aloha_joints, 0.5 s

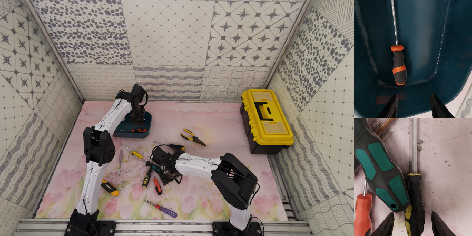R joints 55 105 67 -39 5 19, 225 -13 23, 18 11 -98, 56 -83 1, 53. L joints -17 142 139 -72 -3 -106, 513 154 84, 24 -4 -97, 97 -2 24, 46. Camera -119 -42 902, 63 -1 -78, 0 -100 1
[-0.299, 2.475, 2.417, -1.264, -0.053, -1.843, 0.50, 0.953, 1.839, 1.163, -0.678, 0.090, 0.336, 0.57]

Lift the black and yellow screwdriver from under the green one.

[-0.299, 2.399, 2.355, -1.253, -0.051, -1.842, 0.49, 0.951, 1.844, 1.120, -0.615, 0.091, 0.343, 0.56]
